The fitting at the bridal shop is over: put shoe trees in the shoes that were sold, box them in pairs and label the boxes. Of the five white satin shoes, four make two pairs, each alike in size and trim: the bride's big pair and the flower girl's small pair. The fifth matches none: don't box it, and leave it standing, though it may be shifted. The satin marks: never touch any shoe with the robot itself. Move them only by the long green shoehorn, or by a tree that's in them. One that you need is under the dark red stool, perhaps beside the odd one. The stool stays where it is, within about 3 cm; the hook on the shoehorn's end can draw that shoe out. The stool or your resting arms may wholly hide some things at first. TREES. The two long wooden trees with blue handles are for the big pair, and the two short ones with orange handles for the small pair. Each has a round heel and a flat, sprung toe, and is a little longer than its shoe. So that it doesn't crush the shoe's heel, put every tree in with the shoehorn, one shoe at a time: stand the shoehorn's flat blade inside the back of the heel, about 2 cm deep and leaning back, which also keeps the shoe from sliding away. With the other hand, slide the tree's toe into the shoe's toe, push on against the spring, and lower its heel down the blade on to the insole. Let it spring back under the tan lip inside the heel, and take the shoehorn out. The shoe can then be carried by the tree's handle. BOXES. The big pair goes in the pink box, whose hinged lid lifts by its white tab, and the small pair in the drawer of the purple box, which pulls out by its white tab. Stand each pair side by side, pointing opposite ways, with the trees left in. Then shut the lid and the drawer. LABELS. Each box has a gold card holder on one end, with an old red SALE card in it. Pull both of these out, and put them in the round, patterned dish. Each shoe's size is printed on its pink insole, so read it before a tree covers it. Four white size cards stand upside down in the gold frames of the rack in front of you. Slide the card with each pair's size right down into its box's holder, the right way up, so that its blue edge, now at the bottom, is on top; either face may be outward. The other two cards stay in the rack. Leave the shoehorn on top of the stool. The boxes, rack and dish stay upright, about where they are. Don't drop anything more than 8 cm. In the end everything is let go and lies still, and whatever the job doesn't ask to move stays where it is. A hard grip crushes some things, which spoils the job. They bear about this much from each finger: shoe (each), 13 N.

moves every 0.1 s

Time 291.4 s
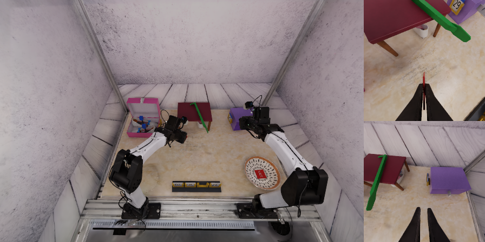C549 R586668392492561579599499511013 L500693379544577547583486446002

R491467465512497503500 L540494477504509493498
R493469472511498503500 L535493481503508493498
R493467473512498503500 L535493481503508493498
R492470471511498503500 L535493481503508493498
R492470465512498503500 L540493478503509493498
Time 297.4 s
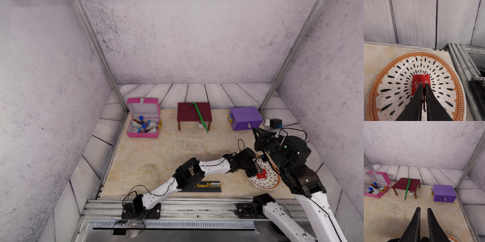C549 R581634350484520597599500517013 L611711332587548493501484401002

L500498500
L500498501
L500498501500500499528
L500498501500500500528
L500498501500500500520
hold
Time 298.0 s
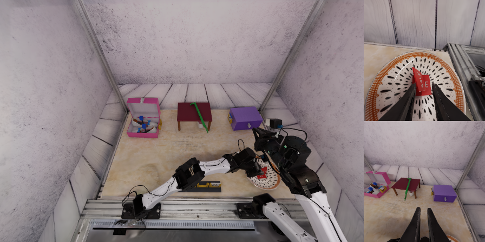C549 R581634350484520597599500517013 L611711332588547493501484401029

hold
hold
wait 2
L497490500
L495482500
L489468501499499499500
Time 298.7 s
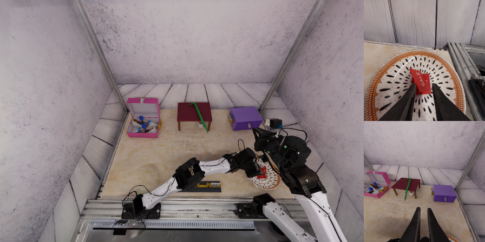C549 R581634350484520597599500517013 L611712331587549492501483401029

L484453502499499497500
L482440502499499495500
L479433508498496489500
L475438514497493485500
L470452517496491485500
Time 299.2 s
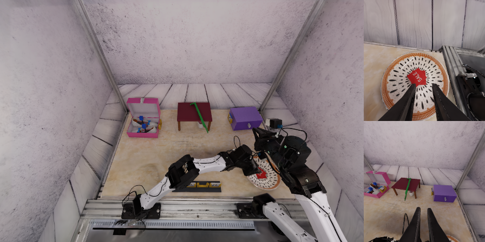C549 R581634350484520597599500517013 L602702331588546493502480402029

L470459519496491484500
R491508496498495498509 L468458519495490483500
R482516492497490496509 L465454518495490482500
R475524488495486494506 L463448518494490480500
R480526489495489494500 L474448515497492481500
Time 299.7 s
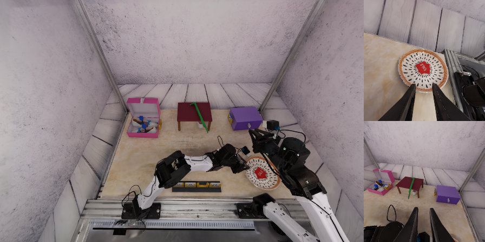C549 R576635348477520595597498524021 L587699336593538500511472405029

R479531489493488493500 L472450515496492482500
R476534489493487493500 L468456514496492483500
R472536487493485492500 L459461514494491484500
R479531489493489494500 L468462513496492485500
R480530489493489494500 L469458514496492484500
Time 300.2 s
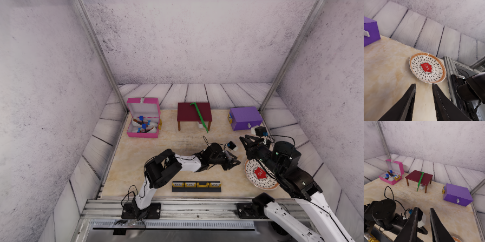C549 R567642344463526589592494539022 L574694340596527507517463408029

R479531489494488494500 L467456512495492482500
R474536487493486493500 L459457513494491482500
R479532488494489493500 L467459512496492484500
R479530488494488494500 L467460512496492484500
R478531488494488493500 L464463511496492484500
